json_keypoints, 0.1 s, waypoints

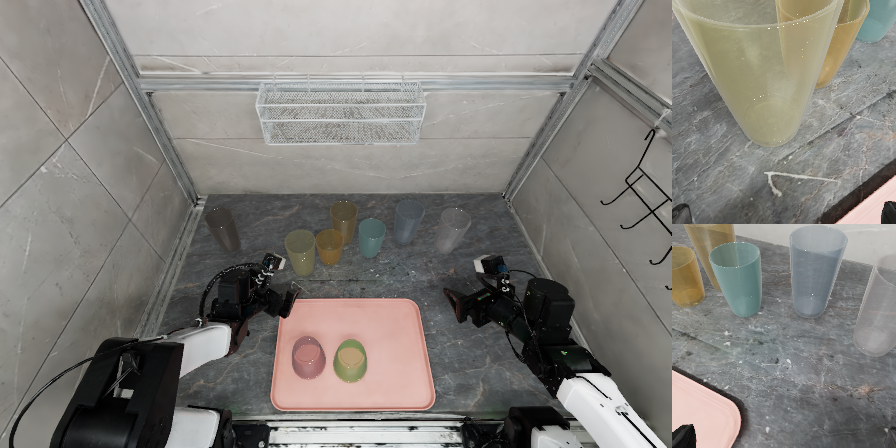R 290 -237 172, 81 38 -44, 42 -91 -1, 92. L 345 204 82, 72 -45 -53, -53 -85 1, 92. Camera -46 64 800, 64 0 -77, 0 -100 0
{"right": {"points": [193.0, -283.1, 225.3, 266.3, -186.0, 172.6, 314.0, -287.8, 171.4]}, "left": {"points": [258.8, 258.5, 146.1, 315.5, 156.7, 83.2, 374.3, 252.0, 81.8]}}

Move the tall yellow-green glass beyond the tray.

{"right": {"points": [192.6, -283.4, 224.6, 266.2, -186.7, 171.9, 313.4, -288.7, 170.4]}, "left": {"points": [271.2, 265.5, 152.9, 335.5, 160.4, 104.1, 394.3, 256.2, 104.9]}}
